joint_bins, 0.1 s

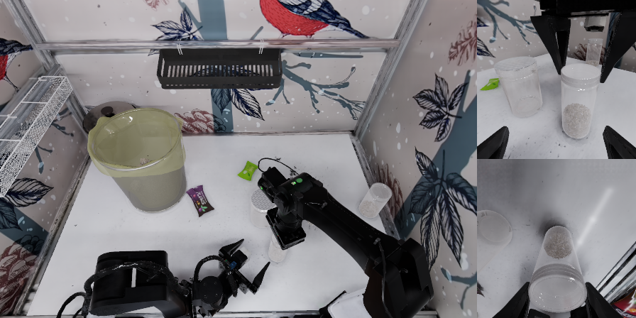R joints 32 82 68 -75 0 100, 206 -176 134, 2 2 -100, -93 -36 -3, 56. L joints -80 116 31 80 -37 -1, 172 -96 98, 73 -68 -7, -68 -73 -4, 93. Camera -128 -56 873, 65 0 -76, -1 -100 -1

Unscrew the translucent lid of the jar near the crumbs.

128 130 128 128 128 127 109 126 131 131 128 124 129 254
